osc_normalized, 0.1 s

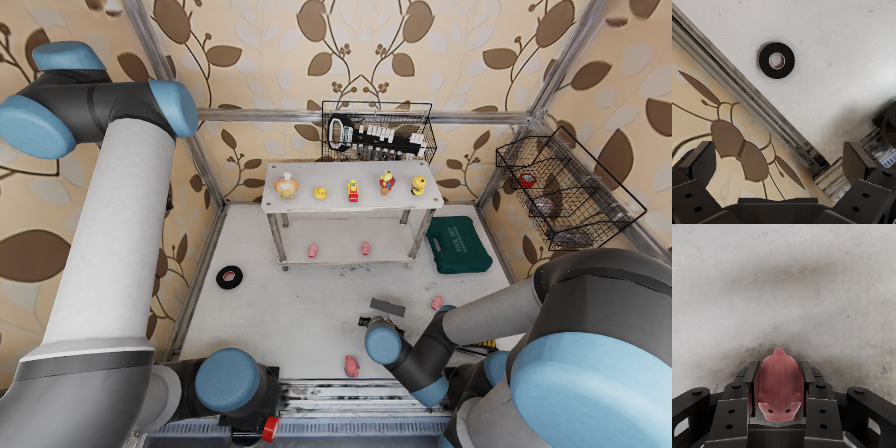R 189 -65 27, 48 -15 -87, -31 -95 0, 26. L 322 483 439, -1 0 -100, -68 -73 1, 85. Camera -132 81 880, 65 -1 -76, 0 -100 1

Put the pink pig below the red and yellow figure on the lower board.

[0.004, 0.002, 0.030, 0.000, 0.000, 0.000, 1.00, 0.000, 0.000, 0.000, 0.000, 0.000, 0.000, -1.00]
